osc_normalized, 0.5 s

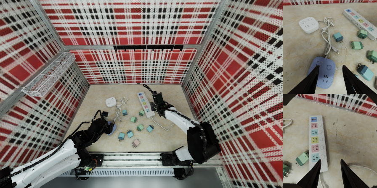R 384 -185 126, 67 7 -74, 19 -98 9, 50. L 226 176 109, 70 -21 -69, -22 -97 6, 59. Camera -53 -67 796, 64 0 -77, -1 -100 -1

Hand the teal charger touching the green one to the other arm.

[0.002, 0.230, 0.069, 0.018, 0.192, 0.132, -0.04, -0.322, -0.192, 0.004, -0.029, 0.223, -0.083, -0.21]
